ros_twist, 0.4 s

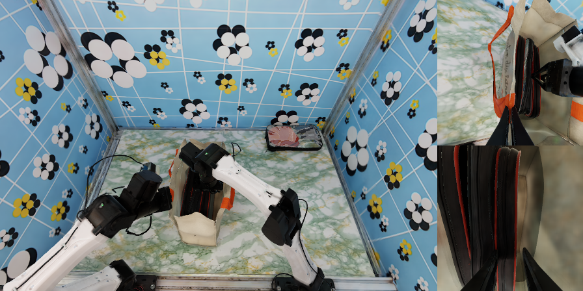R 296 31 172, 18 4 -98, -6 -100 -5, 39. L 227 158 241, 58 -28 -76, 4 -93 37, 3. Camera -101 -17 914, 63 1 -78, 2 -100 -1

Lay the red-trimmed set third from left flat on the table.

right_twist: {linear: {x: -0.005, y: 0.002, z: -0.004}, angular: {x: -0.01, y: 0.00, z: 0.02}}
right_gripper: {position: 0.040}
left_twist: {linear: {x: 0.000, y: 0.000, z: 0.000}, angular: {x: 0.00, y: 0.00, z: 0.00}}
left_gripper: {position: 0.000}
